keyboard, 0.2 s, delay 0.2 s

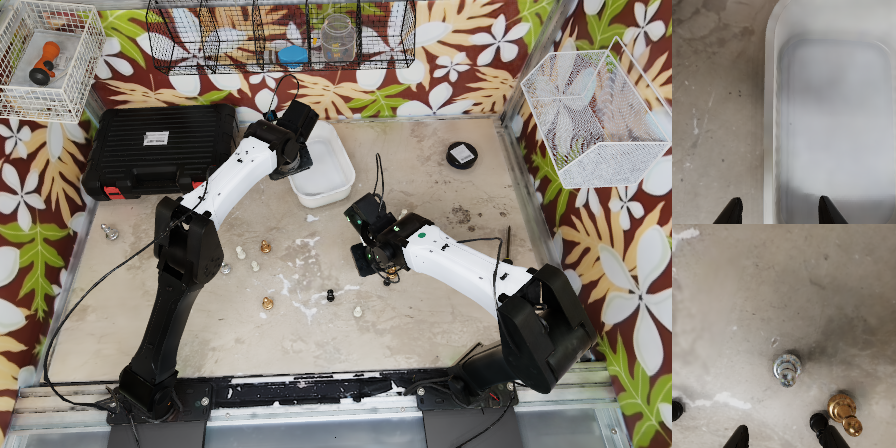R 69 810 375, -12 94 31, 94 0 35, 40. L -121 790 617, -7 87 49, 93 -11 34, 41. Camera 899, -1 87 50, 100 1 0

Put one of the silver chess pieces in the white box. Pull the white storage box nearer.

R> x1 L> a3 f3 w6 i2 j1 x1
